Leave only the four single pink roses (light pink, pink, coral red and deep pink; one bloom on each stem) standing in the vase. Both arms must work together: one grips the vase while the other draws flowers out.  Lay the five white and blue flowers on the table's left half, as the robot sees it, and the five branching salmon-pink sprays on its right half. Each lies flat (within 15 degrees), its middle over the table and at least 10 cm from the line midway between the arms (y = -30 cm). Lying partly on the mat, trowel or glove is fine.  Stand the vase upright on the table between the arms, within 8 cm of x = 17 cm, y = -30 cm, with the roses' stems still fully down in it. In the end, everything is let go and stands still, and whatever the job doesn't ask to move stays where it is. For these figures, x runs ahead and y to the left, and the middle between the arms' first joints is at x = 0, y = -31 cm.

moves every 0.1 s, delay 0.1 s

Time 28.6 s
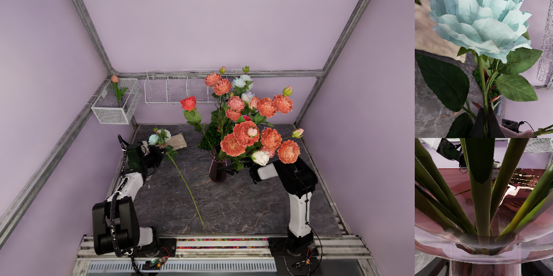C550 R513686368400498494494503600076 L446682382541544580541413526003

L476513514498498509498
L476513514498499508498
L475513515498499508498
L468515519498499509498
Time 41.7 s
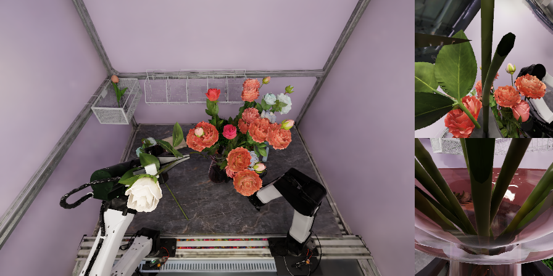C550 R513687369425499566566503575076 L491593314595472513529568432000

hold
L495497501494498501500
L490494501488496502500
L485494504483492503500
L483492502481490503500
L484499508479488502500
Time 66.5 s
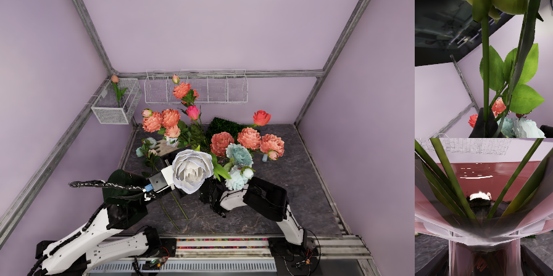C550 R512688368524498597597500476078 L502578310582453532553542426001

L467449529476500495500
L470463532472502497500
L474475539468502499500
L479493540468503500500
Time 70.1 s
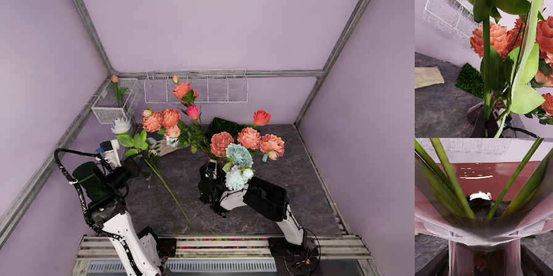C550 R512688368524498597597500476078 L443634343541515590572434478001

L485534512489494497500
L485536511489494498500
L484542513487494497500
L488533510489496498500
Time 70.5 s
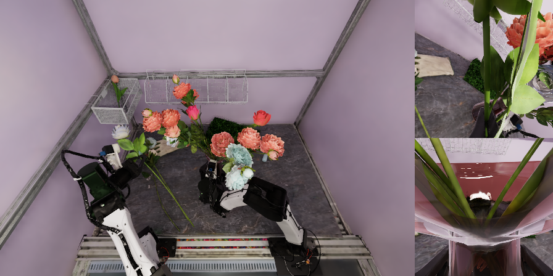C550 R512688368524498597597500476078 L438645346537524590569428491001

L489533510489496499500
L489535509488496500500
L487543511486496499500
L490532508489497499500
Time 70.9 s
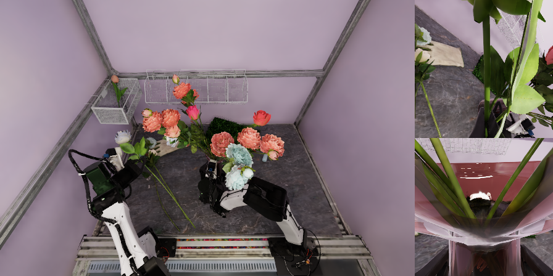C550 R512688368524498597597500476078 L435654349534533588566425502001

L490533507489497500500
L490536507487497500500
L489542508485496500500
L488547509483496499500
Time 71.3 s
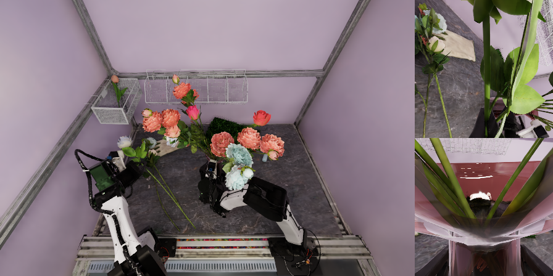C550 R512688368524498597597500476078 L431667352532545583562424517001

L488549507483496500500
L488547507484496500500
L491532505489498502500
L491532505490498502500
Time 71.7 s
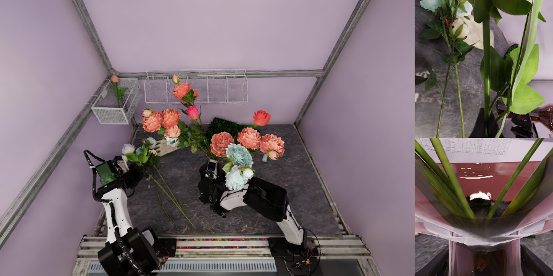C550 R512688368524498597597500476078 L429682353531559575558426534001

L491534506489499503500
L490542506486498502500
L492534505489499502500
L491534504490499502500
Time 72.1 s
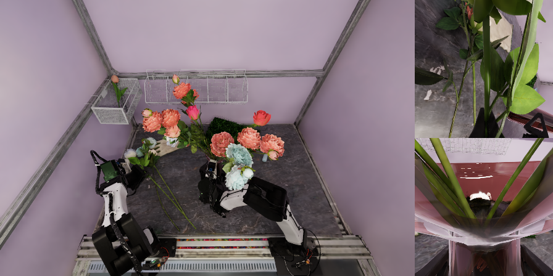C550 R512688368524498597597500476078 L427693354530568567557431545001

L490536504490499503500
L491539504489499502500
L492542503488499502500
L492540503489499503500
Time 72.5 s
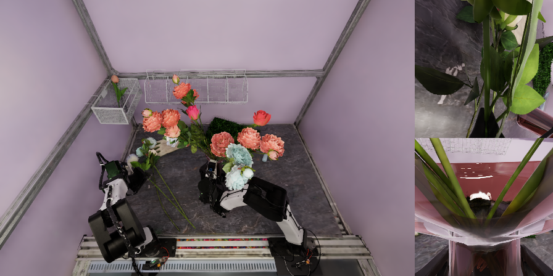C550 R512688368524498597597500476078 L425704354529575559556437554001

L493536503491499503500
L494534502492499502500
L496521501496499502500
L497512501
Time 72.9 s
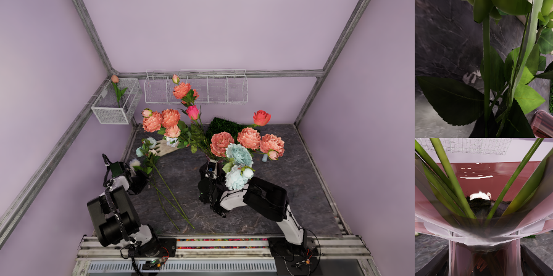C550 R512688368524498597597500476078 L423714355527581552556442560001

L499505501
L499503501
L500503500499501500523
L501503499498501500523
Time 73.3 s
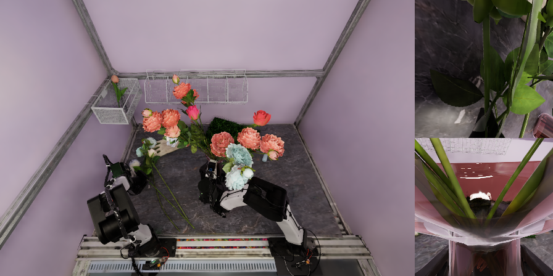C550 R512688368524498597597500476078 L422715355526581553557443559007

L501503499498501499515
L501503499
hold
hold
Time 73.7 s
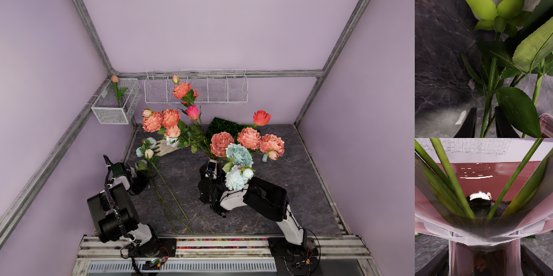C550 R512688368524498597597500476078 L423716355526581552556443560022

L494479487
L487459474
L489461477
L496471485
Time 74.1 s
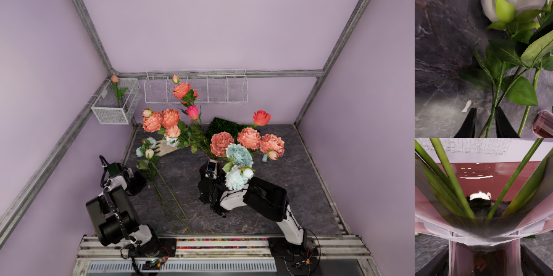C550 R512688368524498597597500476078 L418708351524582552556444561022

L507491491500503498500
L508499493499502497500
L506498497
L504497499
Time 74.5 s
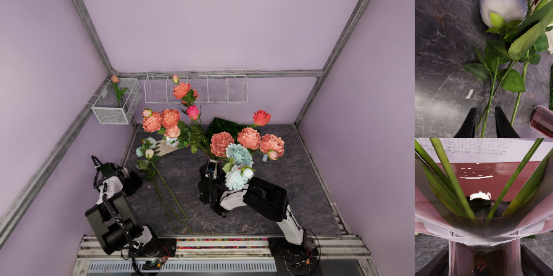C550 R512688368524498597597500476078 L419706348525582551557445561022

L503497499
L502497499
L502498500
hold
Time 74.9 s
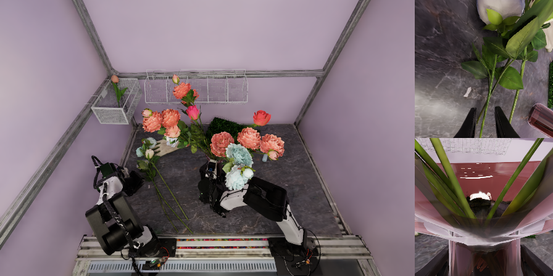C550 R512688368524498597597500476078 L419705349527581552557443560022

hold
hold
hold
hold
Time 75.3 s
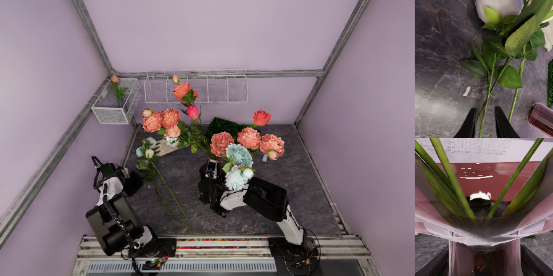C550 R512688368524498597597500476078 L420706348527581552557443560022

hold
L506489504507499502500
L514478507514498505500
L524474515521497506500
L528473524524496507500
L529478529525494505500
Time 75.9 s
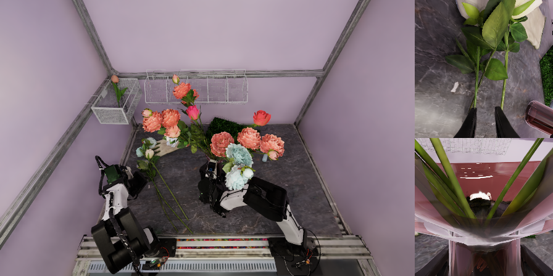C550 R512688368524498597597500476078 L428701349523573564561438549022

L526478531525492505500
L511480527520491504500
L509473528522489504500
L511470529524488504500
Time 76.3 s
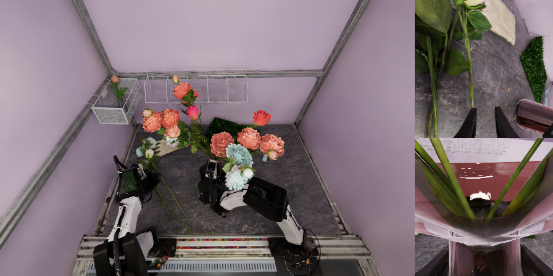C550 R512688368524498597597500476078 L439698355521562576563432538022

L510474523520490503500
L510468522523489502500
L510461523526487502500
L520456520529488503500
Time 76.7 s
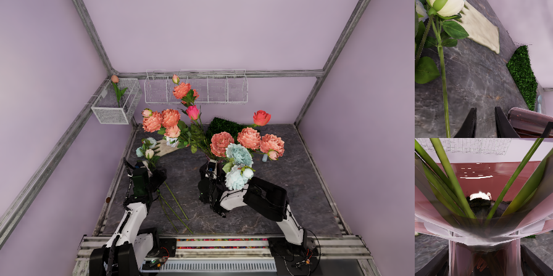C550 R512688368524498597597500476078 L448694359517549586564429528022

L521448519532488502500
L517441516533486502500
L515437512534485501500
L515435506534485501500
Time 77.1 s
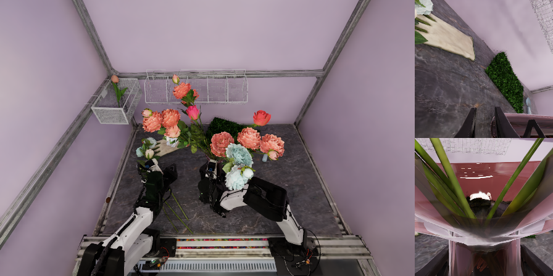C550 R512688368524498597597500476078 L461683363516526595568427508022

L515436501533485502500
L514434493532485502500
L514431487532485503500
L511428480532484502500
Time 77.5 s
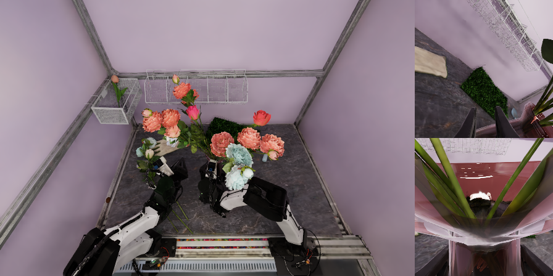C550 R512688368524498597597500476078 L473668361513499599571430490022

L509426475531484501500
L504422477530485500500
L499417480530486498500
L492435488522488497500
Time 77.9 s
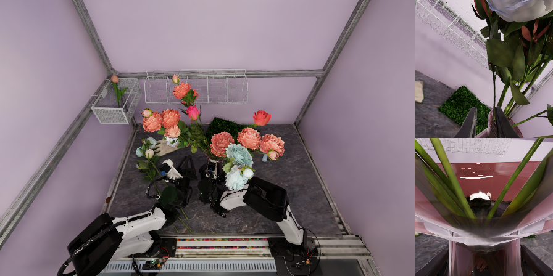C550 R512688368524498597597500476078 L481649355508472596575439475022

L490460493514491497500
L491481496507493498500
L494490499503495498500
L497493500501497498500
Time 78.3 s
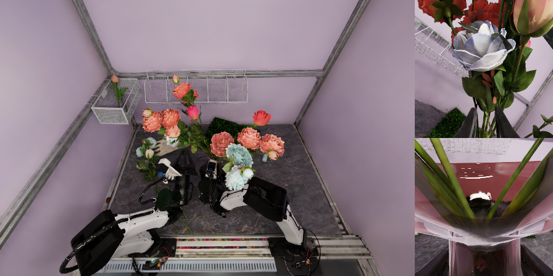C550 R512688368524498597597500476078 L478640353502461592576440473022

L498495501501497498500
L499495501
L500497501
L499498501
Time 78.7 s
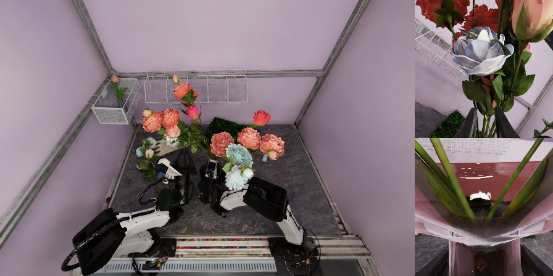C550 R512688368524498597597500476078 L478639354499460592576440475022

hold
hold
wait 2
L500497511
L499493522
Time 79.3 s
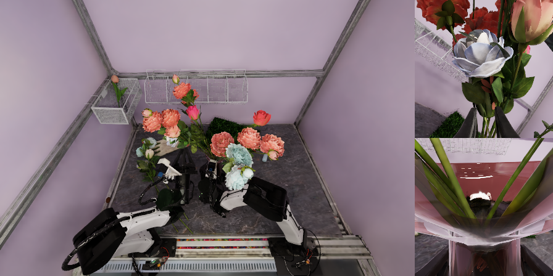C550 R512688368524498597597500476078 L477638354498459591575439475022

L501491528
L504494528499503502500
L508498523498505503500
L508499520498505503500
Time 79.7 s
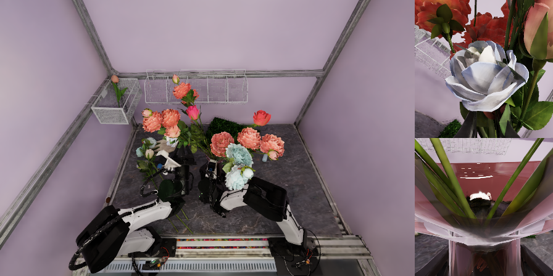C550 R512688368524498597597500476078 L475634362495458591575439476022

L508501514498505502500
L507503508498504501500
L506505505498504501490
L505505504499503501490
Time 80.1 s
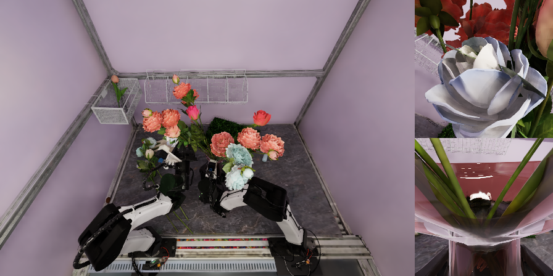C550 R512688368524498597597500476078 L476633365497459591575439475019

L504504503499503501482
L503504503499502501487
L501503502
L502503501
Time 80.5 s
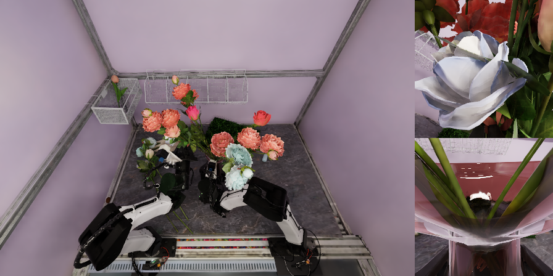C550 R512688368524498597597500476078 L477633365499459591576440475001

L502502501
L502502501
L498495500
L494488499500501498500
L487479497500501497500
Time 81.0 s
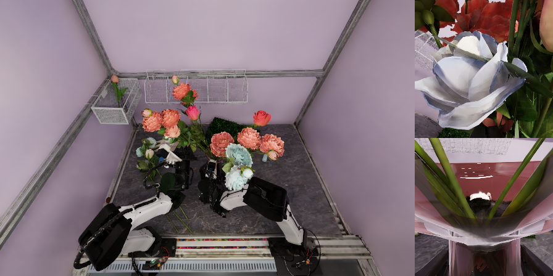C550 R512688368524498597597500476078 L477633366499461592576440475001

L481470494502501496500
L472461490505501493500
L466457488506501492500
L476469490504501494500
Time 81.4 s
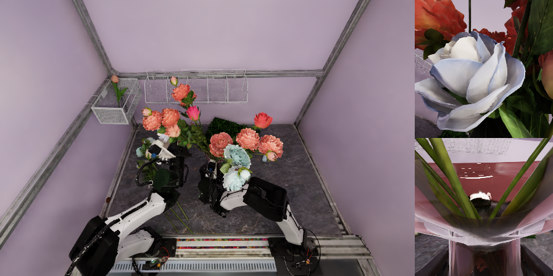C550 R512688368524498597597500476078 L469625365497459591573436474001

L489482493503501497500
L499493497
L500495498
L500494497
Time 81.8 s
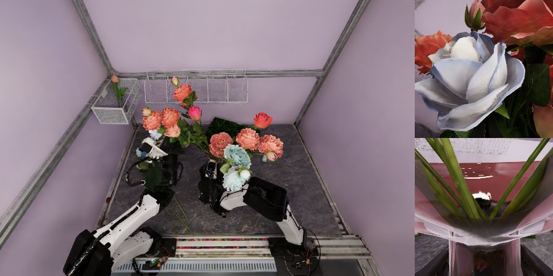C550 R512688368524498597597500476078 L466622364496459591570434474001

L499493497
L499493497
L499493497
L499493497
L499494497
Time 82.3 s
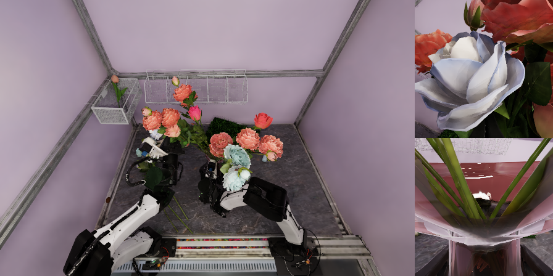C550 R512688368524498597597500476078 L466622364497459591570434473001

L498494497
L498495497
L498496497
L498497498
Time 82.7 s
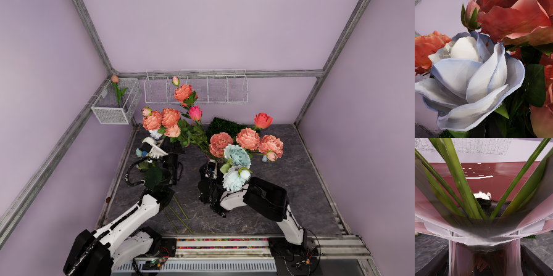C550 R512688368524498597597500476078 L466621364497458591571435472001

L498497498
L498498499
L499499499
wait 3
L486492496501500496500
L474485493502500493500
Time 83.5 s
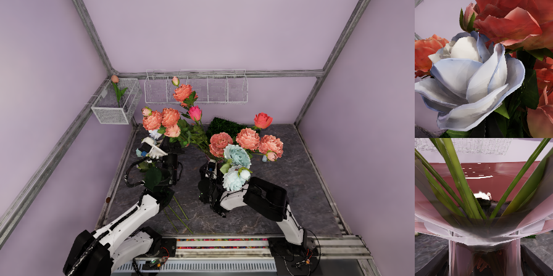C550 R512688368524498597597500476078 L466620363496457590571435472001

L465480490503500492500
L464484491502502491500
L466492494501504491500
L466498496499504491500
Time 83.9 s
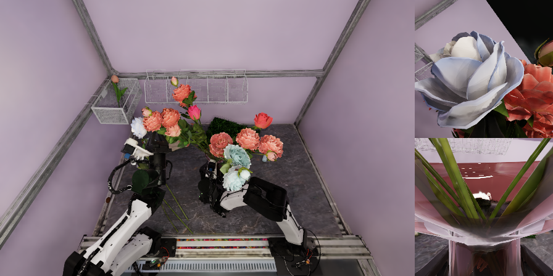C550 R512688368524498597597500476078 L451610358489450586564430468001

L465502496499503491500
L464504495499504491500
L463507496499503490500
L463514497497504490500
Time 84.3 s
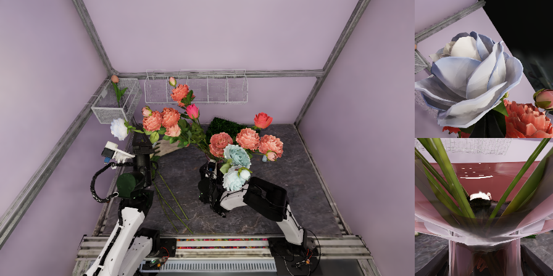C550 R512688368524498597597500476078 L438605352484445582557427462001

L464521500496504490500
L466526502495505490500
L477529508493504492500
L480529509493504493500
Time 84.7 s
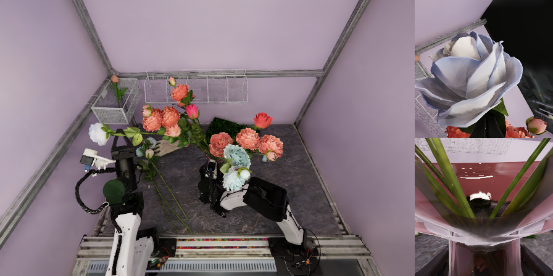C550 R512688368524498597597500476078 L426605347480443579550424458001

L482528508494504494500
L481527507495503494500
L483525506495503494500
L487522507496504494500
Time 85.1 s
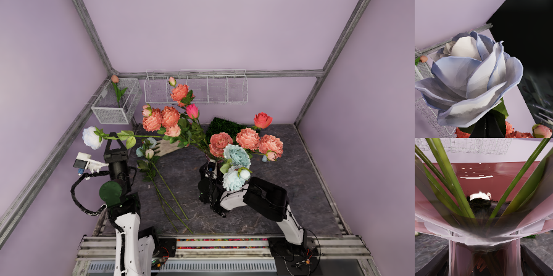C550 R512688368524498597597500476078 L420607346478444580547422458001

L489521507496503494500
L490521507496503495500
L489521507496502495500
L487521507496502495500
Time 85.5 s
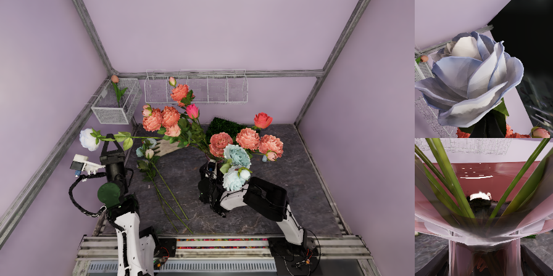C550 R512688368524498597597500476078 L418608345478443579544422456001

L488521507496502495500
L491520508495502495500
L494519508495501496500
L495518508495501496500
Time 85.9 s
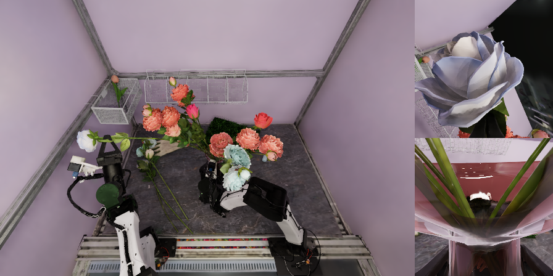C550 R512688368524498597597500476078 L416609345478443579543421456001

L494518508495500496500
L494518508495500497500
L494518508495500497500
L495516507495500497500
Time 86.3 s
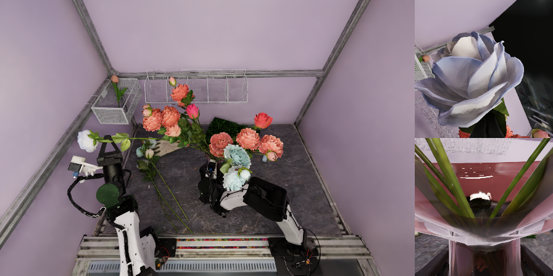C550 R512688368524498597597500476078 L416610346478445580542420456001

L496511506497500498500
L498506503
L498504502
L499502501
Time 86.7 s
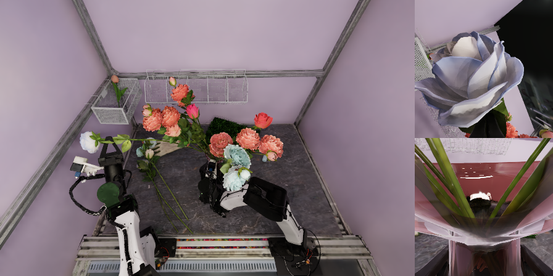C550 R512688368524498597597500476078 L415613347477447582540418458001

hold
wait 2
L495501502493497502500
L490502505486494505500
L489511508479493506500
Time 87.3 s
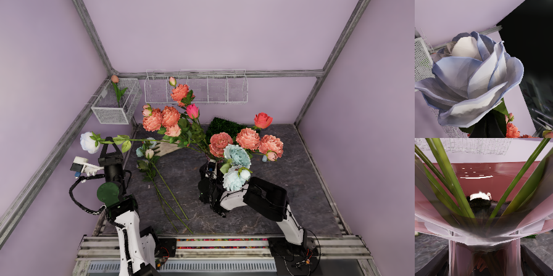C550 R512688368524498597597500476078 L413616348474452584540416465001

L493517510475494507500
L498530510473496505500
L499540511471497504500
L499546510472498503500
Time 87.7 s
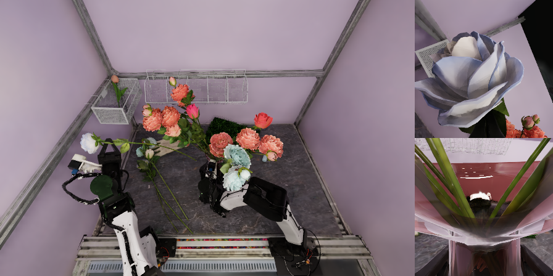C550 R512688368524498597597500476078 L410624351472473592544411488001

L500547508473499502500
L502534504479500502500
L504532502481501502500
L505531502481502502500
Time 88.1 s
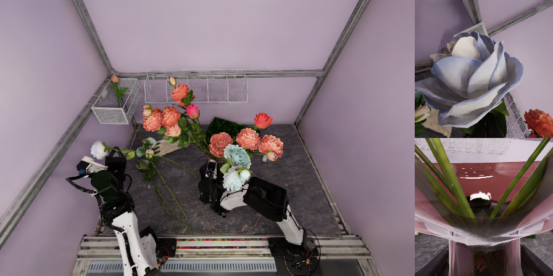C550 R512688368524498597597500476078 L410641353471499596542410512001

L505525501484502502500
L506527501483503502500
L506530501483503501500
L506525501485503502500
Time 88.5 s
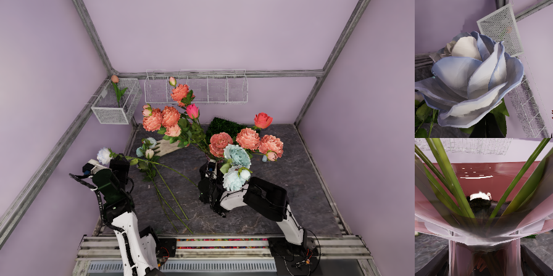C550 R512688368524498597597500476078 L410652353472517595540412527001

R500500500500500500517 L507530501483504500500
R500500500500500500517 L506533500482504500500
R500500500500500500515 L505527499484503500500
L505528498484503500500
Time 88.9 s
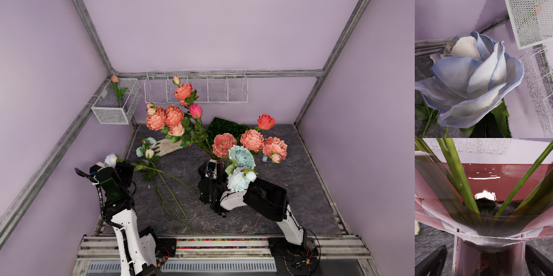C550 R512688368524499597597500476093 L412666353477536590537417543001

L505530498483504500500
L504523498486503501500
R497498488493500502500 L504526498484503500500
R494496476486500503500 L504528497483503500500
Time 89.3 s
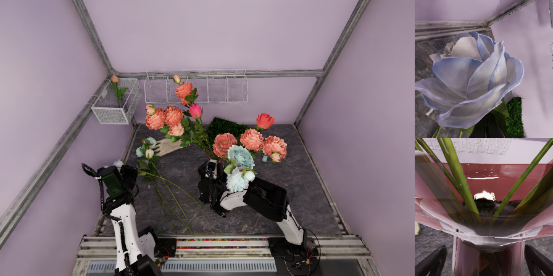C550 R512689368524500597597498476093 L414678351483553583534424556001

R494493475486500504500 L502523498485503500500
R496497465485496504500 L501527497484502500500
R502506455482493501500 L500529497483502499500
R507510458484493499500 L500523498486502500500
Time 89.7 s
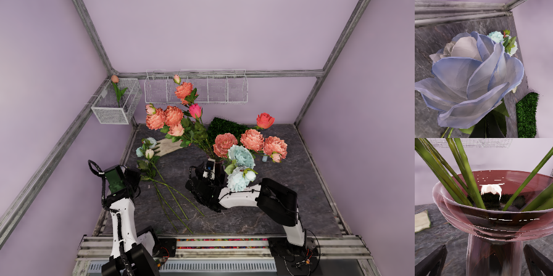C550 R508685361519513597598501481093 L416690350488568572531434568001

R511508464487490499500 L499526498485502500500
R515507473490487500500 L498528499484502500500
R514505478492487500500 L498527500485502500500
R508501482494482501500 L497529500486501501500
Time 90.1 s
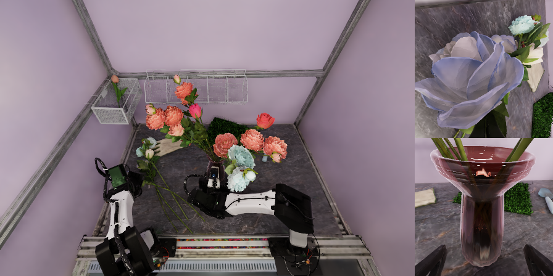C550 R514688350509526596600496492093 L416702348493581558528445579001

R502497484495477503500 L495530501487501501500
R505497490497473504500 L495528503490501502500
R501492497500472505500 L494526504493501503500
R495487508504471508500 L495512506498501505500
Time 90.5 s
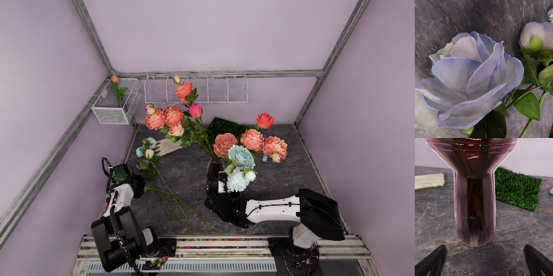C550 R520690345486533593599497515093 L416712347496588547527456586001

R492485515506470509500 L496505504500501505500
R489484519509469510500 L496501503500501504500
R486481520512468511500 L496501502499501504500
R485479518515468512500 L496501501499501504523
